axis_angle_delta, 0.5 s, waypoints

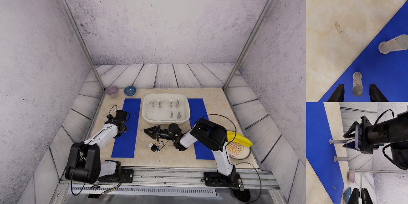R 235 138 123, 18 98 -2, 1 2 100, 2. L 261 340 68, 36 34 -87, 68 -74 0, 32. Camera -157 50 862, 65 6 -76, 4 -100 -4

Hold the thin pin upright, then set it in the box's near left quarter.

right rotation: 0.50 -0.86 0.00 0.1; gripper: 0.0
left position: 0.1 0.0 -1.1; rotation: -0.11 -0.61 0.78 0.5; gripper: 3.3
